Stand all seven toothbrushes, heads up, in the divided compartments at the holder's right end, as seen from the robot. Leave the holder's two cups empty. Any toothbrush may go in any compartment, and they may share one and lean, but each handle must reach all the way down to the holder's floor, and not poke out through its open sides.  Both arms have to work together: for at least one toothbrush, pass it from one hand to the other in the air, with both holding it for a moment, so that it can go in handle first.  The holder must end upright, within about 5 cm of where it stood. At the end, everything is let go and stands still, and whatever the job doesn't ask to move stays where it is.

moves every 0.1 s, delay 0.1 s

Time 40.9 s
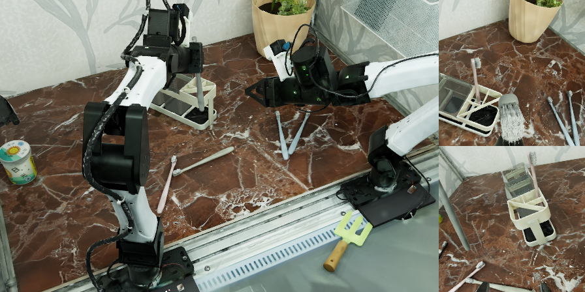C545 R517697494424538553565538566037 L483675503538553576593479468007

R533528512478522481500 L478515502483487522494
R534530512478522480500 L481515498486490517494
R536530512478522479500 L483514495490493512494
R536528510479522480500 L486514493493495508494
R536526509479521480500 L490510495495497506494
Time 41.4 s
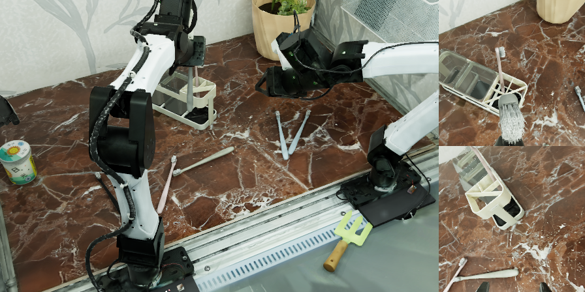C545 R526699498446563556584541536037 L479676505519569570598494480007

R536525507479521481500 L492508497496498505494
R536524506478521481500 L493507497497498504494
R536524503477520481496 L495505499498498503494
R536523501477519481500 L497502500
R537522500476519482500 L498502500
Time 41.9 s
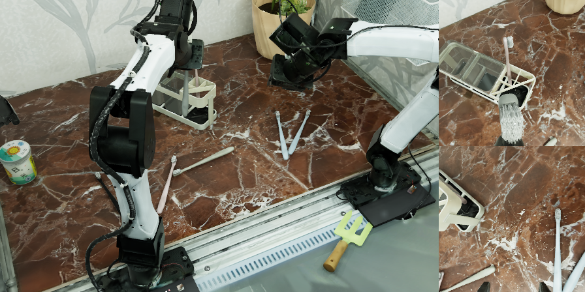C545 R534701502468579552594533507035 L477678504515572568598497483007

R538521499476519482500
R537520498477518482500
R534519496478515483500
R530518493480513485500
R528515492483510486500
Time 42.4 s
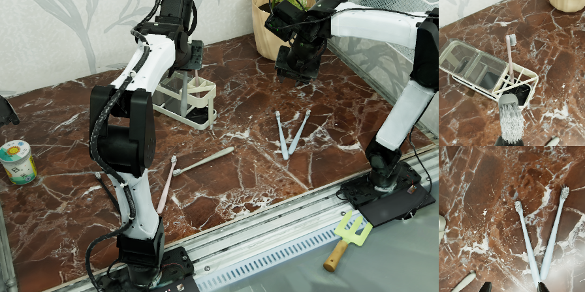C545 R544703506491593536595518477033 L477679504513572568599498483007

R524514491485509488500
R523512491486508488500
R522512492487507489500
R521511493487507489500
R520511493488506489500
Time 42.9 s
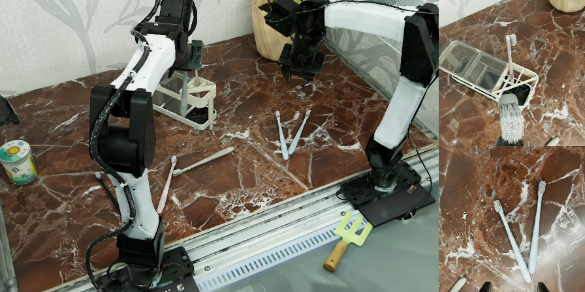C545 R548704507499597526593510465033 L477679504513572568599498483007

R517510491489505490500
R514510489491503491500
R513509489492502492500
R512509490493501492500
R512509490493501492500
